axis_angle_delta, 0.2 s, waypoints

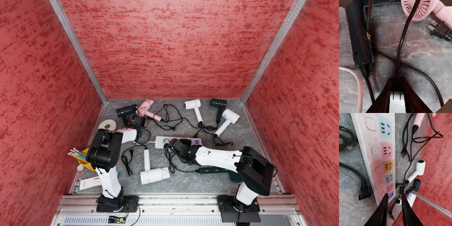R 302 -44 95, 74 -5 -67, 67 -4 75, 27. L 417 259 15, 51 18 -84, 28 -96 -3, 26. Camera -90 44 877, 62 0 -78, 0 -100 0

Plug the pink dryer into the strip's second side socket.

right gripper: 2.6
left position: 1.0 -0.5 0.2; rotation: -0.12 -0.97 -0.20 2.8; gripper: 0.0
